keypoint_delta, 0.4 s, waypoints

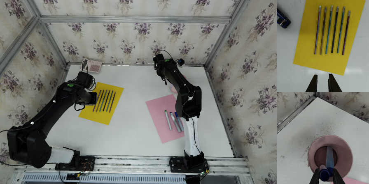R 245 728 618, 62 70 36, 54 -5 -84, 20. L -261 714 427, 1 93 36, 100 0 -2, 15. Camera 868, 0 82 57, 100 -1 0

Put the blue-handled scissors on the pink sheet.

R500516501505494500500497507 L500500500504500500495500500
